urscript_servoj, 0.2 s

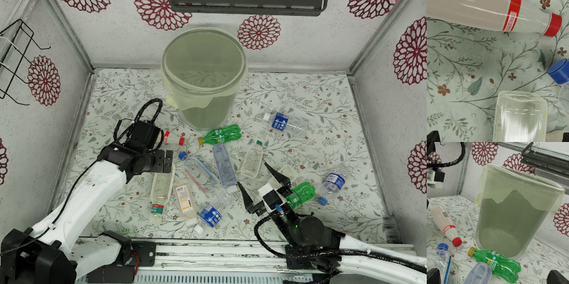R joints 69 43 10 35 35 -18, 186 -80 228, 83 56 6, 52 -80 30, 83. L joints -21 74 53 -47 -6 -18, 272 221 114, 38 -3 -93, -4 -100 1, 94. Camera -25 38 860, 44 -1 -90, 1 -100 2
servoj([1.2036, 0.7530, 0.1808, 0.6091, 0.6142, -0.3149]) # right
rq_move(29) # right
servoj([-0.3624, 1.2979, 0.9174, -0.8267, -0.1083, -0.3066]) # left
rq_move(0) # left

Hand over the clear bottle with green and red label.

servoj([1.3194, 0.7698, 0.2074, 0.6524, 0.6590, -0.3778]) # right
rq_move(31) # right
servoj([-0.4085, 1.3444, 0.9699, -0.9096, -0.0882, -0.3425]) # left
